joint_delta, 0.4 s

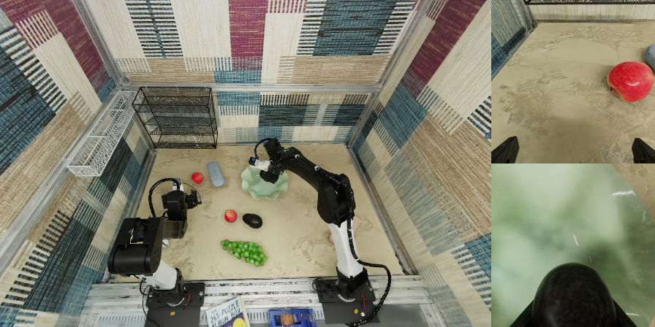R joints 27 130 112 -49 -1 -42, 478 -62 72, 33 19 -93, 89 -39 23, 53. L joints -1 90 23 41 -13 0, 384 342 71, 87 23 -43, 21 -97 -10, 93. Camera -113 59 882, 63 -1 -77, -2 -100 0

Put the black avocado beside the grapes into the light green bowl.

R505527489545504496490
